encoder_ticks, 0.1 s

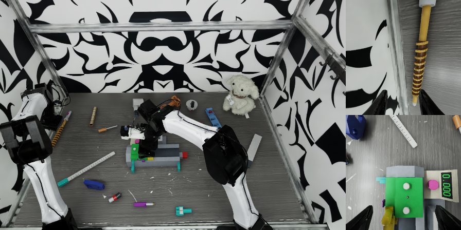R joints 43 123 104 -51 -20 -44, 324 78 114, 1 48 -88, 100 1 1, 89. L joints 21 134 117 -62 -19 27, 446 528 76, 3 36 -93, -9 -93 -36, 41. Camera -130 -47 861, 64 -1 -77, -1 -100 0
2541,3442,3231,1468,1822,1553,89,2290,3573,3384,1339,1830,2357,41

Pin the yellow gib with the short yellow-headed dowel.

2541,3442,3231,1468,1822,1553,89,2284,3569,3374,1330,1885,2352,42
